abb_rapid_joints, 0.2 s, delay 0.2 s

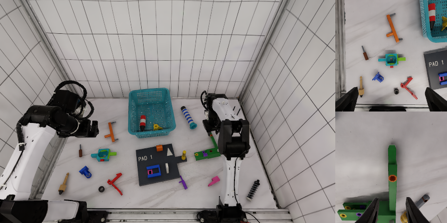R joints 1 129 111 -78 7 -7, 411 -316 69, -12 -13 -98, 16 -98 11, 39. L joints -6 77 92 -81 -3 -6, 280 284 277, 38 0 -93, 1 -100 0, 94. Camera -123 -60 886, 65 0 -76, 0 -100 0
T_ROB_R: MoveAbsJ [1.4,129.3,111.1,-77.9,7.5,-7.2], vmax, fine, tool0;
T_ROB_R: g_MoveTo 38.7;
T_ROB_L: MoveAbsJ [-6.2,77.4,91.6,-81.2,-2.6,-5.9], vmax, fine, tool0;
T_ROB_L: g_MoveTo 93.8;

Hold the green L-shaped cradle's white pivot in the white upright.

T_ROB_R: MoveAbsJ [1.1,129.8,106.1,-73.0,8.0,-7.4], vmax, fine, tool0;
T_ROB_R: g_MoveTo 38.6;
